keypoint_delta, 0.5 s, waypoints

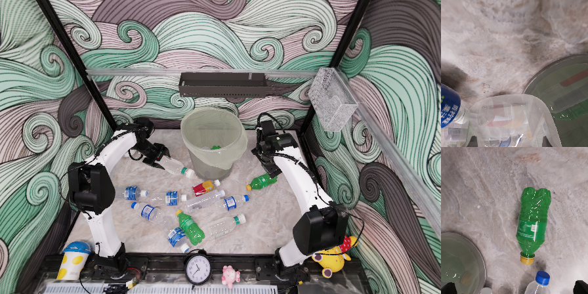R 191 660 470, 14 91 39, 53 26 -80, 91. L -247 736 525, 43 90 6, 40 -25 88, 53. Camera 879, 0 76 64, 100 0 0

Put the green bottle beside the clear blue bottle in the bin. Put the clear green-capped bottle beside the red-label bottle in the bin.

R502550512506522473483502465 L500500500498502494503498505
